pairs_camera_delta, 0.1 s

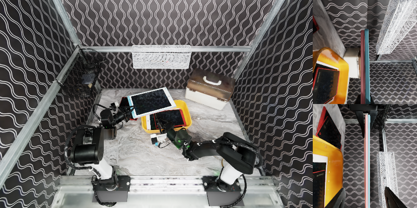R 19 106 801, -63 -61 48, 0 -62 -78, 59. L -144 24 860, 74 -52 43, 0 -64 -77, 10. Camera 882, 0 -62 -78

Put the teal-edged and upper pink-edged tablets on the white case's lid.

R: position x=-4 y=-8 z=+7 rotation rx=-0.3 ry=+0.4 rz=-0.2 grip=+1 | L: rotation rx=-0.1 ry=+0.1 rz=-0.1 grip=-10
